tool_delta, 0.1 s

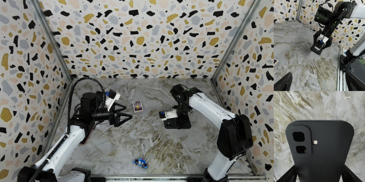R 244 768 434, 0 100 -1, -2 1 100, 74. L -41 621 400, 94 23 25, 33 -44 -83, 89. Camera 889, 1 76 65, 100 -1 0

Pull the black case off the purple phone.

R500500500500500500489 L516475518512496487501
